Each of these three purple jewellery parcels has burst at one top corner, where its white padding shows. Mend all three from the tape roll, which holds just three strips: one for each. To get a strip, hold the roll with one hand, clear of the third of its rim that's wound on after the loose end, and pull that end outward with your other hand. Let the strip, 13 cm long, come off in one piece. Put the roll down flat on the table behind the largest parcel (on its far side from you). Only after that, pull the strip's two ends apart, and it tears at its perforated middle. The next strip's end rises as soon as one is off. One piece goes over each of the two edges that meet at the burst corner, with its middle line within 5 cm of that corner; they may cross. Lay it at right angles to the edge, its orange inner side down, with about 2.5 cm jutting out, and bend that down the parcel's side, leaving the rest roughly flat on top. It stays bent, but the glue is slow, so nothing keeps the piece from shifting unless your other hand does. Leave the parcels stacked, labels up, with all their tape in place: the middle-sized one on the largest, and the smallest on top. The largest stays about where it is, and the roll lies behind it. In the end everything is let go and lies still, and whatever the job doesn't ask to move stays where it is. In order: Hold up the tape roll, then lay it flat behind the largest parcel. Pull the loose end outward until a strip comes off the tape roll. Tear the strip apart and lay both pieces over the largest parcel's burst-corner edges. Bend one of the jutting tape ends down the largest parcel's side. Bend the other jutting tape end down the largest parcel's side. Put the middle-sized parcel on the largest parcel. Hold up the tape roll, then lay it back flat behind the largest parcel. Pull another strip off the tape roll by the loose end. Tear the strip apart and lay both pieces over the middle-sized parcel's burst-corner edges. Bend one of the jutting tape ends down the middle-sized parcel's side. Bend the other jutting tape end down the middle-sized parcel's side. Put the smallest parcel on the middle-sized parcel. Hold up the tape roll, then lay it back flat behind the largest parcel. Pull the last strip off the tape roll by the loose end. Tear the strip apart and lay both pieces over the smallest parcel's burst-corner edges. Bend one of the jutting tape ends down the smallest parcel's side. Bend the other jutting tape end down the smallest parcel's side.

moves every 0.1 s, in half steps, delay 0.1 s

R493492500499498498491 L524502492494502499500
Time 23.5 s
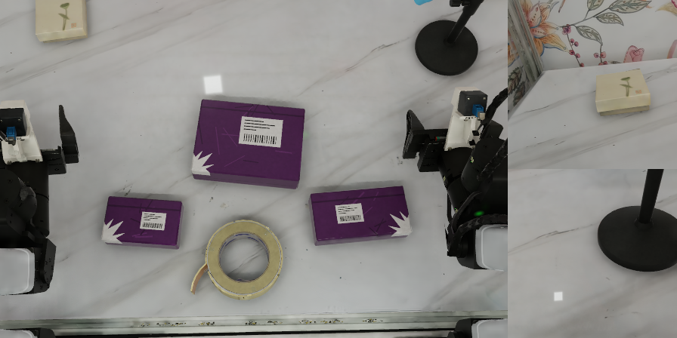C569 R578691350497535594600501503095 L415678345482510598597520516096

R486482498498498497491 L546504485490502497500
R474472499498496494473 L569506476485504496489
R461460501501496494478 L573512471480502497489
R458460504500496493488 L568526464475500496494
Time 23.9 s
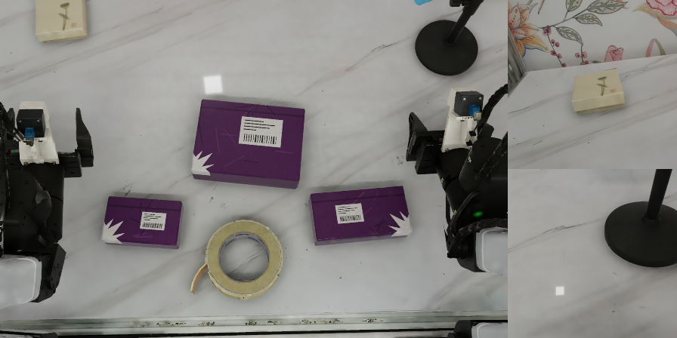C569 R576690349495537593600500505070 L425677343488513598598520510088

R472472503 L540534473476496498500
R468480501496502495478 L539536471473496497492
R457484499496502495479 L545532469470498497492
R442480498499502496489 L564522465472504496500
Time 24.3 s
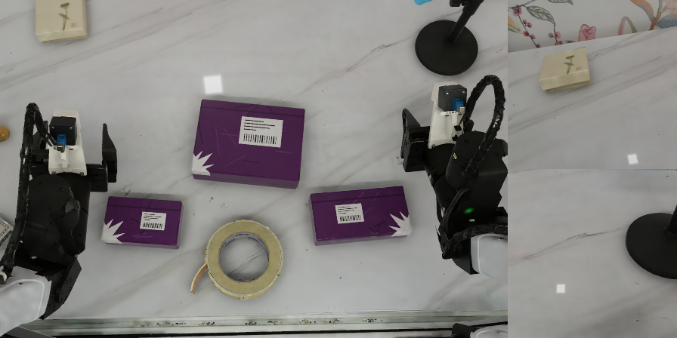C569 R569687349493538592600497509049 L435681338492524597598520503080

R461476501 L545508477480502497500
R468474501504506499491 L543516473478500497493
R466474498504506499491 L548520467473502497493
R452472496504504499500 L565512460472508496500
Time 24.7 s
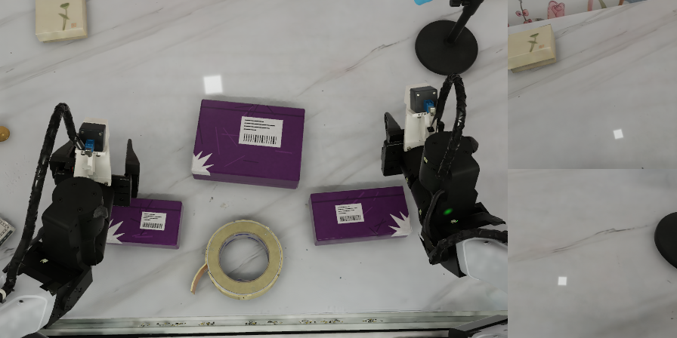C569 R560687347492541591599494512037 L446683333498535594598519495073

R462472499506504501500 L546504471479504495500
R484474505506508501500 L539506466478502497493
R499478506504510502500 L545510459476504498493
R498476507504508502500 L562502452475508496500
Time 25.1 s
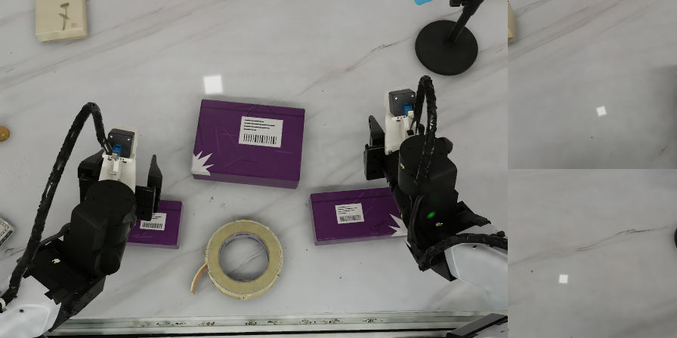C569 R554687346491541591599492513035 L456685328506546589598516485067

R495476506505504504500 L543496463480504497500
R496474508507504502500 L539496461480502497494
R499474508508504504500 L541498455479502498494
R499474508508504504500 L557494446476506498500
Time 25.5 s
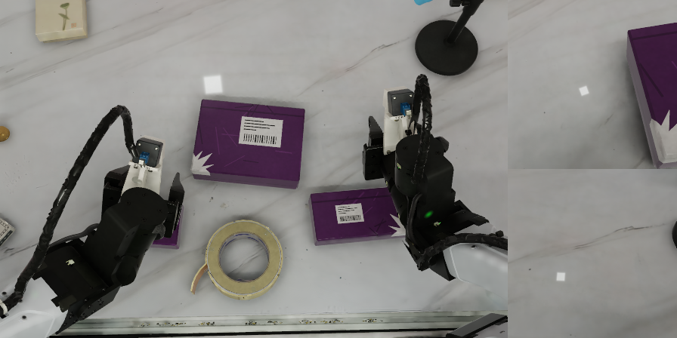C569 R554687346493542590599492512035 L467685320514557581596512475060

R497474510508502504500 L540494460482502499500
R496474508508502504500 L535498459481500501495
R496476508508502504500 L537500453481500501495
R498480507505502504500 L554494442478504501500
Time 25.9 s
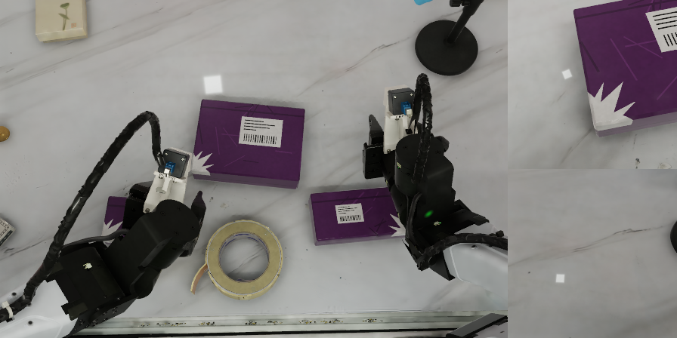C569 R554686346493541591599492511035 L476685314519563575595508469057

R500488503 L539490459484500499500
R500494503 L533492458486498501500
L536496451484498502500
L552494442484502502500
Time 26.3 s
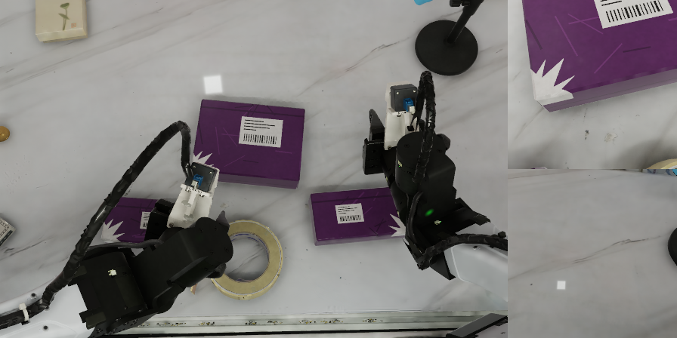C569 R553683347493539592599493510035 L485684306523570568593505464056

L538492457488500501500
L529494461490498500500
L525494464490496500500
L533494461491498502500
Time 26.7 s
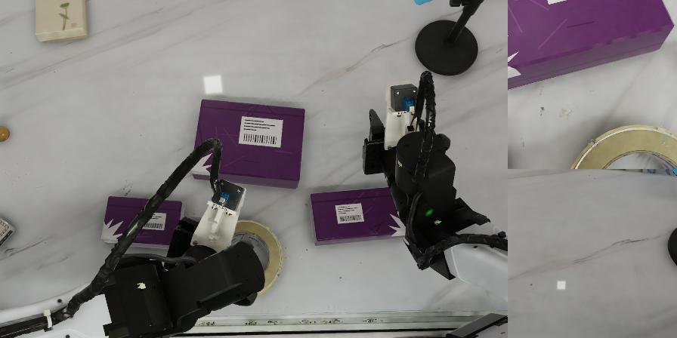C569 R553683347493539592599493510035 L493683298525574562592502460056

L531492465493498500500
L521494472494498502500
L513494480496496501500
L511494484
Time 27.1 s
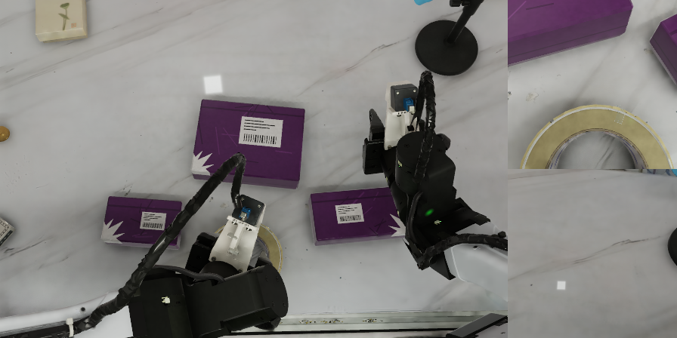C569 R553683347493539592599493510035 L498683292527576559591500459056

L509494486497498502500
L510492487
L509492488
L510494487498498501500
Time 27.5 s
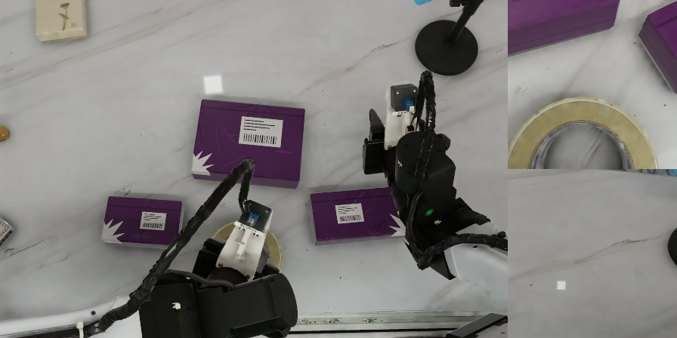C569 R553683347493539592599493510035 L501683290527577558591500459056

L508494487
L504494492
L500492497
L498492501
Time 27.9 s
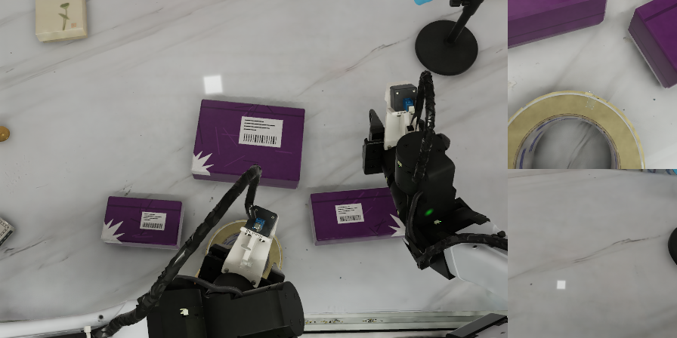C569 R553684347493539592599493510035 L502683288527578557591499458056

L498492501
L498492501
L498494501
L498494501
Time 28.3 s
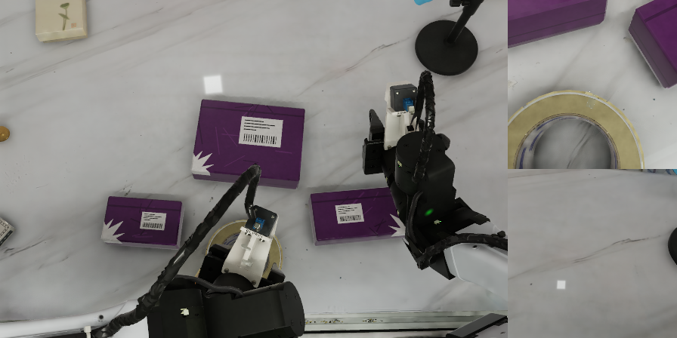C569 R553684347493539592599493510035 L502683288527578557591499459056

L498496501
hold
hold
hold
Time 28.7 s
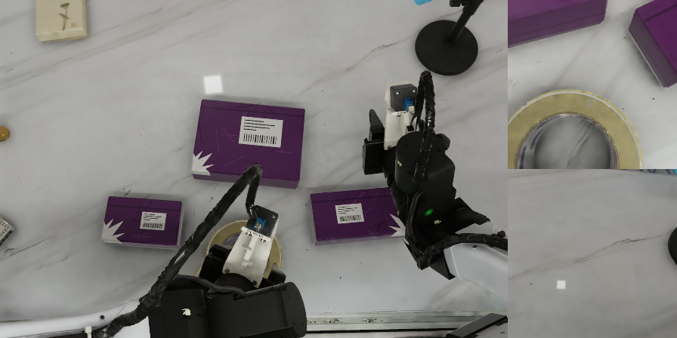C569 R553684347493539592599493510035 L502682288526578557591499459056

hold
hold
hold
hold
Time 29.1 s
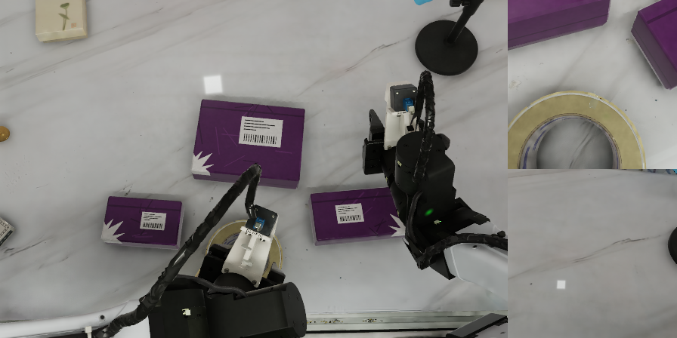C569 R553684347493539592599493510035 L502682288525578557592500460056

L512508489494508502500
L522516479491514504500
L532524469486522505500
L537528460483530507500
L531520467485526504500
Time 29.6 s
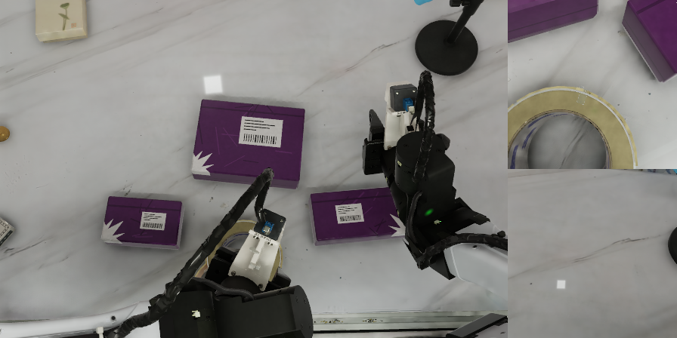C569 R553684347493539592599493510035 L504684286525580554590501456056

L524510475488520501500
L521524492492512499500
L521542505493508498500
L522564513493506498500
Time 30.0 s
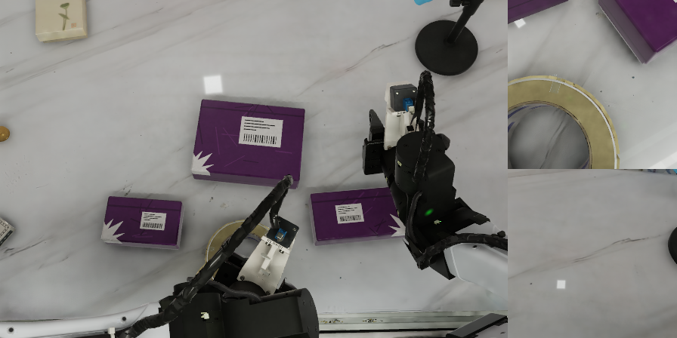C569 R553684347493539592599493510035 L507687284527582550587501450056

L518580514494506499500
L514576515496506498500
L514564512496506495500
L516538508497506492500
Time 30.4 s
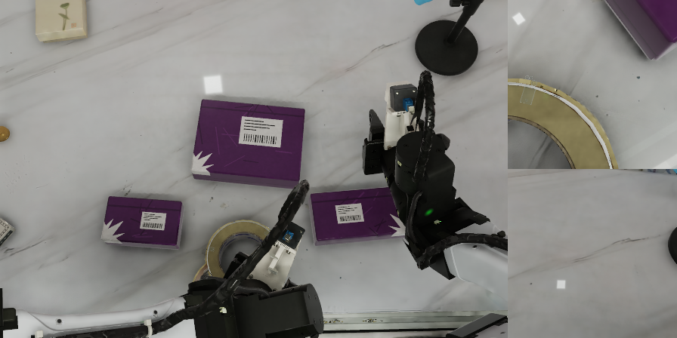C569 R553684347493539592599493510035 L508698286526583549586503449056

L514522505497504492500
L510514503496504495500
L501514502496504498500
L497516500496504501460
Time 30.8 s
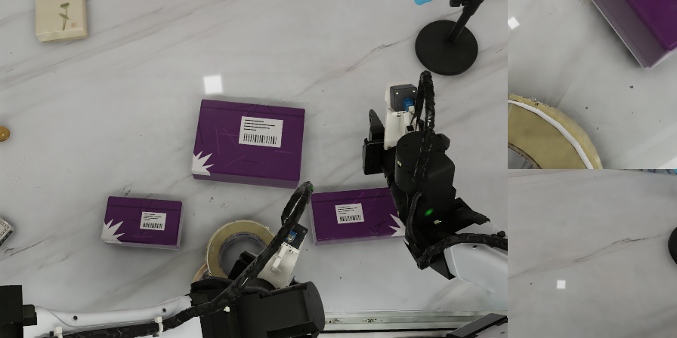C569 R553684347493539592599493510035 L511700287529582549586500449056

L494516499494504502460
L494516499494504502464
L495516496493504500476
L495516496493504500477
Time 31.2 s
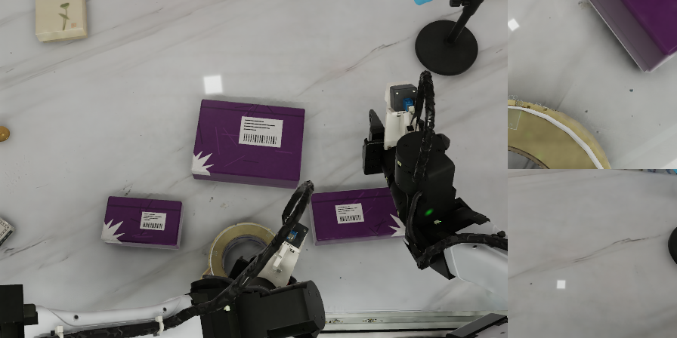C569 R553684347493539592599493510035 L511700287529582550586501448025

L495516496493504500477
R484486495506496501500 L495496496493502500490
R467472489510492500500 L492478496494502502490
R449462471514490502500 L484456502494500499490
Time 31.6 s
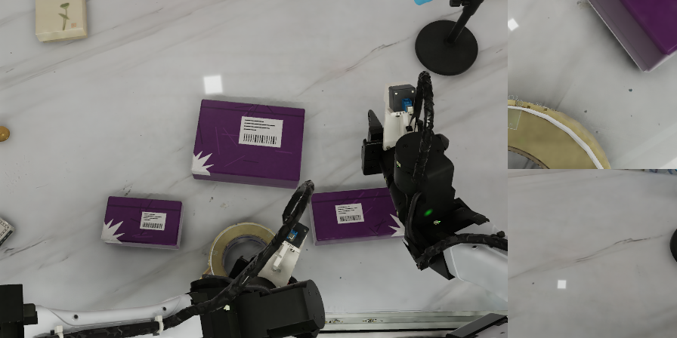C569 R551684346490539591599493513035 L511700287529582549585501448025

R445454459518494501500 L475434506494498499490
R448452449520498503500 L469412515498494494490
R477472462514506502500 L483418517503494490490
R486484461511512502500 L476418525503492488490
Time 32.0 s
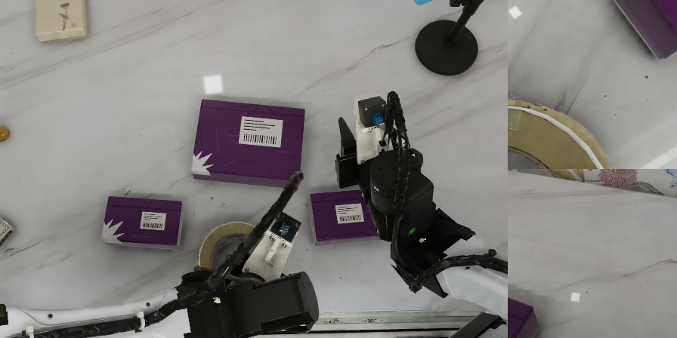C569 R539677340482532593597493522035 L507695287526585546586501449025

R481486454511514502500 L463422530503490488490
R466480443512512503500 L446416538503486488490
R482482459511514504500 L458424531504488489490
R486478468511518504500 L459424528506490488490
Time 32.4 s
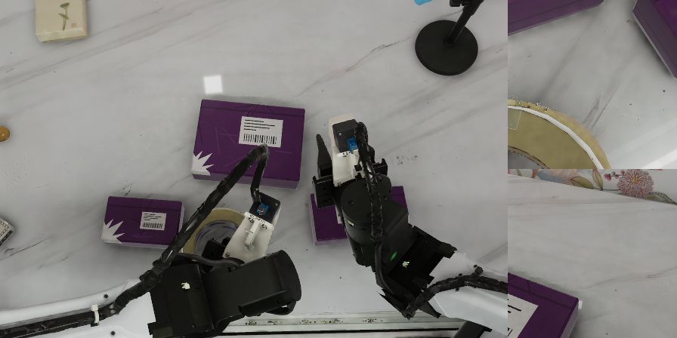C569 R530675332480528594597491524035 L500686291527584548589498455025

R480472470510518503500 L457424529504488489490
R458466464512514503500 L449414535508486487490
R471474474510512503500 L463420530508490487490
R475480479507514500500 L464416529509490486490
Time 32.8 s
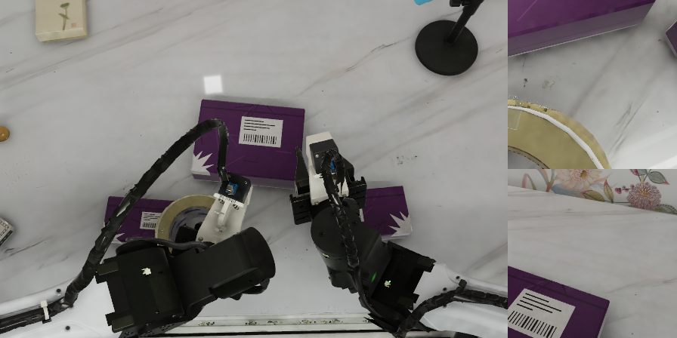C569 R521671326480523595597491523035 L493679295525583550592495462025

R469476478507514500500 L464416532510488487490
R448470474508510501500 L455406536511484484490
R466478481507510500500 L465418531512488486490
R480486487506510498500 L469412533514488485490
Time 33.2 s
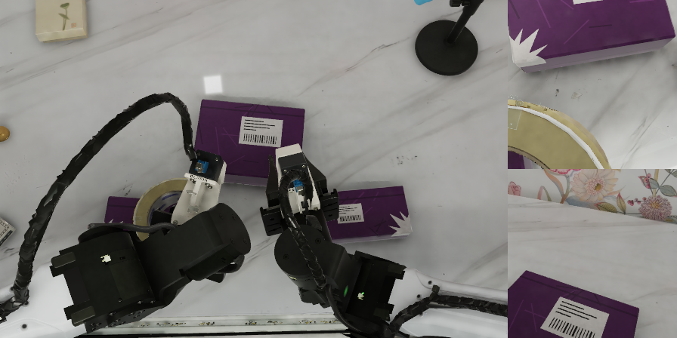C569 R511667322480520596597491522035 L487670299524581553595492469025

R487488490506512498500 L470410537515488486490
R478486487504508499500 L466398545516484485490
R484488489504508499500 L475410536516488485490
R500494497502508499500 L481406539518488487490
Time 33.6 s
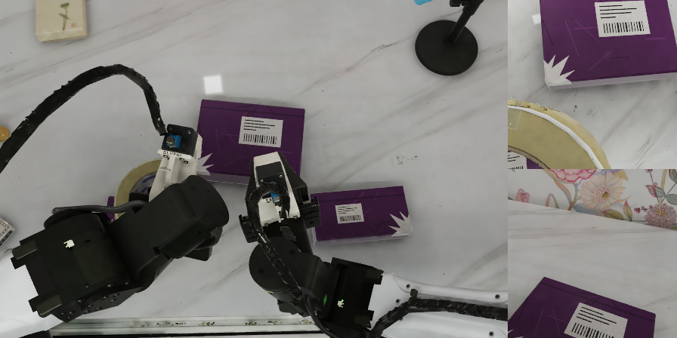C569 R506665319480517596597491522035 L482661304523579557597489477025

R511500502502510499500 L486406545519488489490
R512502503500508497500 L487394557522484486490
R511502502502508499500 L491414549520486490490
R511500502502506499500 L499422553521488492490
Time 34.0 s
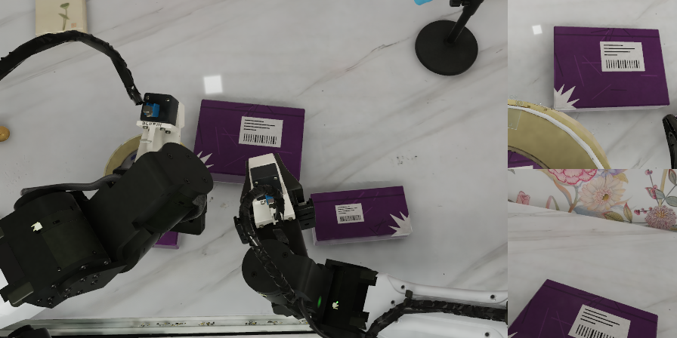C569 R505664319481517597597490521035 L481650310523575562597485482025

R511500502502506499500 L507422560520486493490
R508500501 L513412575523484491490
R506502501 L508420561523486491490
R503502500 L514426562524488492490
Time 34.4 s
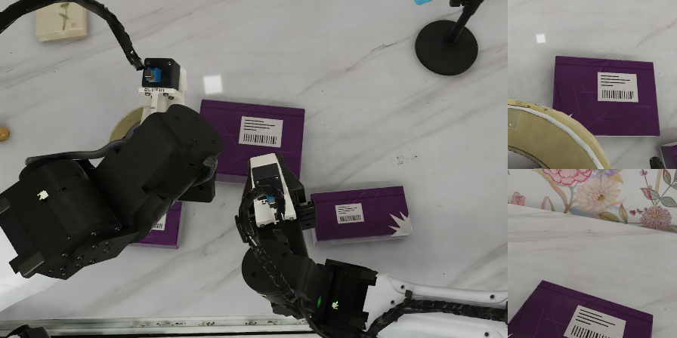C569 R506664319483516597598490519035 L484643317520573565598484488025

L523428568524488492490
L536422583526486491490
L524432567524488492490
L529440566524490492490
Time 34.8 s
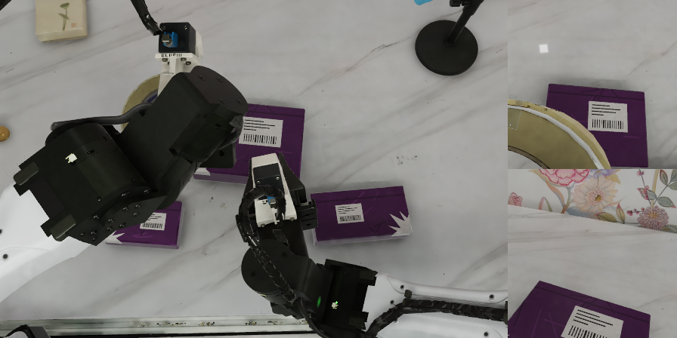C569 R506664319484516597598490518035 L489639326518570569598484491025

L536444568526490491490
L549442583526488491490
L536446568526490491490
L539456563524492492490
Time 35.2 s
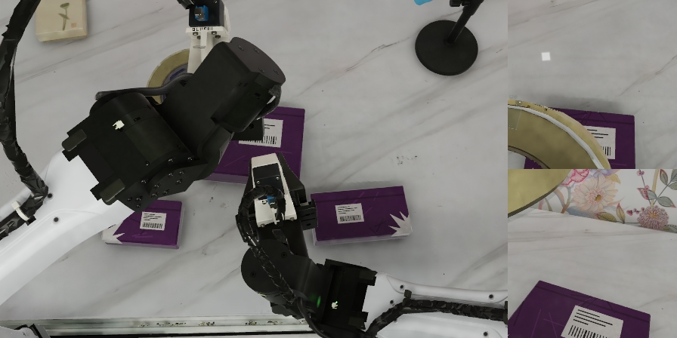C569 R506664319484516597598490518035 L496639334515569571599485493025

L543460558524492492490
L557460567527492493490
L548460554524494492490
L547474547522496493490
